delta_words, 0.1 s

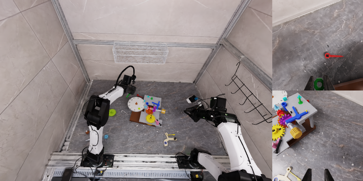R 352 626 373, -44 67 59, 80 -1 60, 20. L -13 712 628, 30 73 61, 90 0 -44, 15. Camera 849, 2 76 65, 100 -3 0

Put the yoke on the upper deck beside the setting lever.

R right 0 close 1 L right 27 up 76 near 18 tipaway 3 ccw 5 tipright 1 close 15
